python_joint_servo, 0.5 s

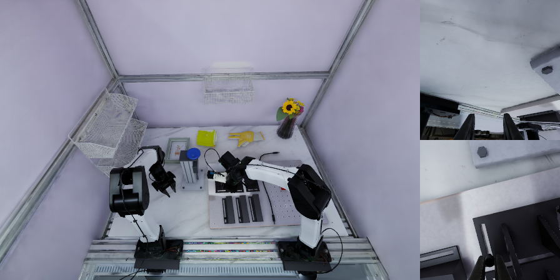R joints 46 110 76 -39 -11 -33, 269 17 60, 6 33 -94, 98 -18 0, 8. L joints 6 101 67 -77 15 -36, 227 279 80, -32 -30 -90, 70 -71 -1, 30. Camera -117 64 879, 65 3 -76, 2 -100 -3
right.servo_j([0.799, 1.922, 1.331, -0.682, -0.184, -0.567])
right.gripper.move(0.008)
left.servo_j([0.102, 1.762, 1.174, -1.344, 0.270, -0.632])
left.gripper.move(0.030)

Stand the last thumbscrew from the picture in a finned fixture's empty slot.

right.servo_j([0.800, 1.926, 1.328, -0.691, -0.188, -0.573])
right.gripper.move(0.000)
